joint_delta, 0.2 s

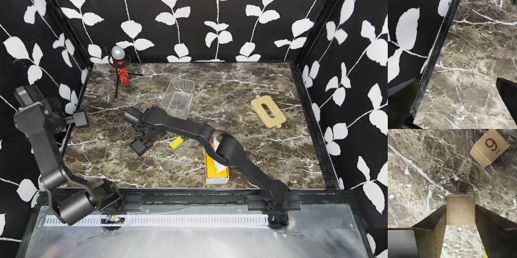R joints 64 141 127 -61 5 17, 247 175 49, 18 20 -96, 73 -68 0, 25. L joints 35 67 66 -60 0 17, 228 464 200, 41 28 -87, 34 -93 -14, 86. Camera -152 -13 859, 49 1 -87, 0 -100 -1

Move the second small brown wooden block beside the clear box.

R500494505489500500475
